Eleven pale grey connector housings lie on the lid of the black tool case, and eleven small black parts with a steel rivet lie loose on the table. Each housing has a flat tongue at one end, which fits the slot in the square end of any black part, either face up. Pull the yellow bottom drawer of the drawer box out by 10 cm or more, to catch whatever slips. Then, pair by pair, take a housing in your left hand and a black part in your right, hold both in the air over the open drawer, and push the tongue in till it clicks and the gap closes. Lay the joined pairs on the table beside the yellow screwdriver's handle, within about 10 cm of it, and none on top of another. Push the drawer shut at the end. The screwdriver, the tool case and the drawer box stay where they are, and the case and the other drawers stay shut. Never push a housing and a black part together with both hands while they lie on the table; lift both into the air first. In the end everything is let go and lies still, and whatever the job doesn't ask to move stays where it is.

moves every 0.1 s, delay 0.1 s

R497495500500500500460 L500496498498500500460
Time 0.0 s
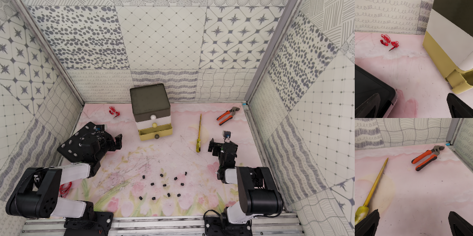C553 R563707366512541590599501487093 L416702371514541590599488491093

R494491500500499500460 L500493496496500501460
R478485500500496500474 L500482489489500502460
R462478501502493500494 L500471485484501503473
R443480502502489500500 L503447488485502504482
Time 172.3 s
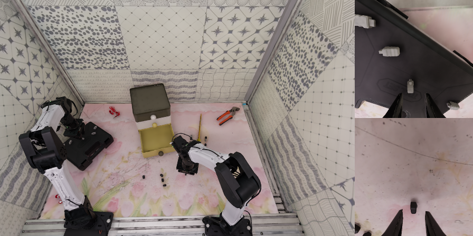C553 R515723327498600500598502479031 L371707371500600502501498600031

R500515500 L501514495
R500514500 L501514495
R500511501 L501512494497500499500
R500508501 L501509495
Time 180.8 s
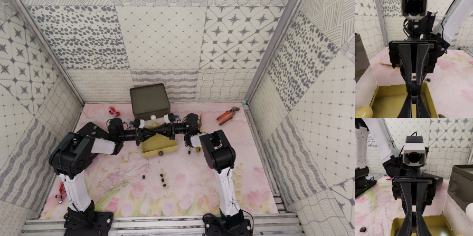C553 R473684367401496484484500599008 L475690367599506515515499401008

R502542491479498493492 L503442499524503492493
R501516496491500497492 L501470499511502496493
R500492500501502502492 L500498500497500500493
R500493501 L500497500
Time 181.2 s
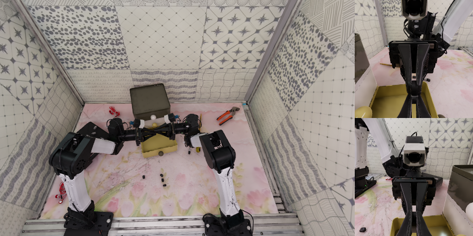C553 R473684366401495485485500599008 L475690366599506514514499401008

R500495500 L500496500
R500496500 L500496500
R500496500 L500496500
R500496500 L500496500
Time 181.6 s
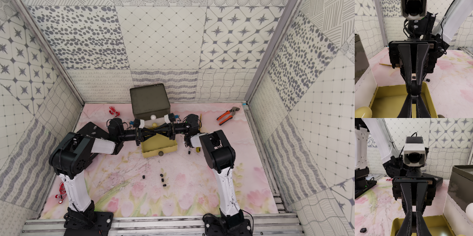C553 R473684366401495485484501599008 L475689366599506514514499401008

R500497500 L500496500
R500497500 L499497501
L500498501
hold
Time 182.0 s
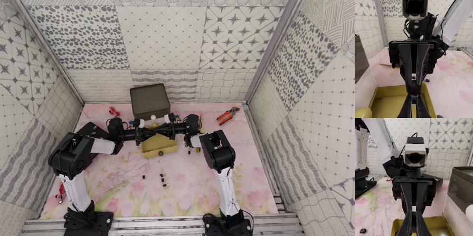C553 R473683366401495485485500599008 L475689366599506514514498401008

hold
hold
L500498501
L500498501
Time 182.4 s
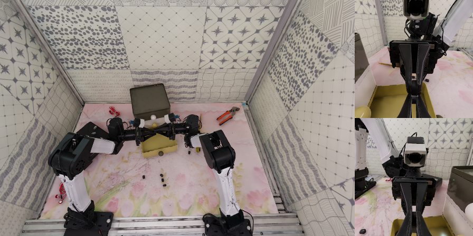C553 R473683367401494486486501599008 L475689366599507514514497401008

L500498501
L500498500
L500498500
L500498500
L500498500
L500498500
L500498500
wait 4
L500499500501500500525
L500500500501500500525
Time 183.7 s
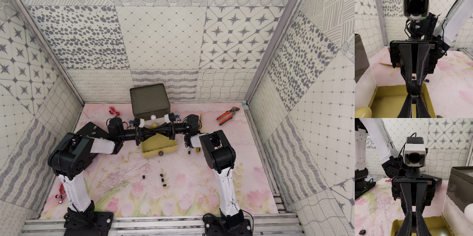C553 R473683367401494486486501599008 L475689366599507514515497401010

L500500500501500500519
L500502500
L500503500
L500504500
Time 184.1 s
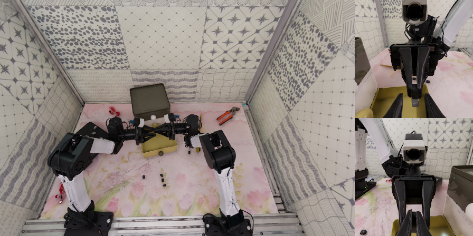C553 R473683366401495486486502599008 L475688367599506515515499401032

R505497501501501500492 L494504499499499501500
R508496502 L488504499499497501500
R520492503498506499492 L470505498497491502500
R530489505495511499492 L453507497494485503500
R544492510485521496492 L435516498484474507500
R552496517477530495492 L427525499475467511500
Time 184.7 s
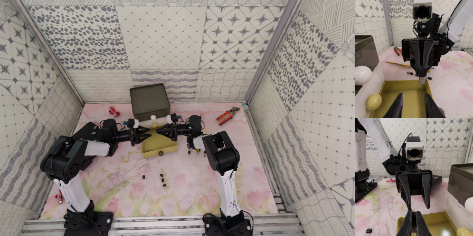C553 R478682365401496491491506599008 L466687366597507524524498403032

R556509518466537490492 L422535495465462515500
R557521517459540487492 L420544491457460518500
R557531512455540483492 L419545488455461520500
R559539506453539481492 L420545484455463520500
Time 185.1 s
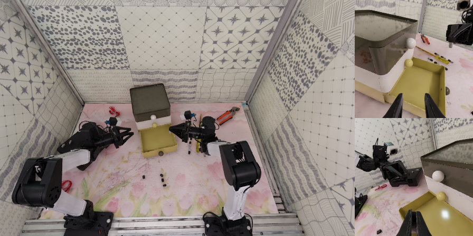C553 R495679367403507525526534590008 L442687367580526554559484421032

R560544500453537479492 L420539484455466521500
R561547494454535477492 L420532484457469521500
R561548492455532475492 L421528482456472521500
R560542492457530473492 L421528478454475520500
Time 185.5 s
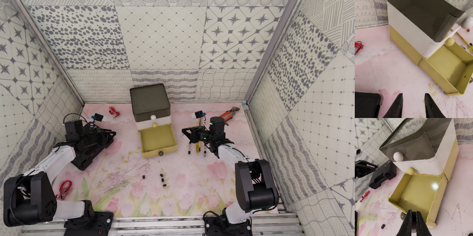C553 R511686368422539549562555555008 L417690368550558565586477455032

R559535493460526472492 L423532474451479519500
R559532491461523471492 L424534470448482518500
R557533493462520470492 L427533466447486516500
R555539495462517470492 L429529465446489514500
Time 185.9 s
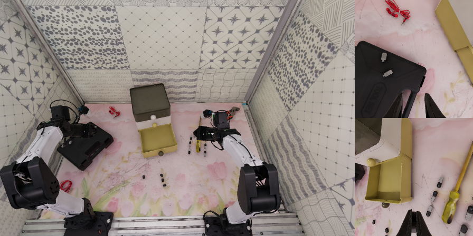C553 R527691369450573547586548518008 L392691370522585547597484485032

R551545496464514472492 L430527470449493512500
R549546496468511475492 L433527474452496510500
R546548494471509478492 L442529477458498507500
R542550492473507480492 L451531478463500506500
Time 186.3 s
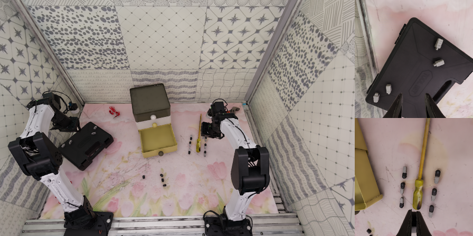C553 R540701371477594526597525494008 L367695373505599514600495499032

R535549491476505483492 L471529473469502503500
R528548491479503485492 L486526470473503501500
R522542493485502489492 L498519469478502498500
R517538495489502492492 L501513474483501498500
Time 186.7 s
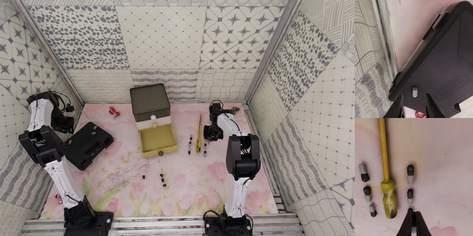C553 R548715370494600506599507487008 L356701373498600495600502499032

R513532497493501495492 L502511478487500497500
R510529498495501497492 L503512481488500497500
R508526498496501498492 L503512483489500497500
R507524497496501499492 L502512483490500497500
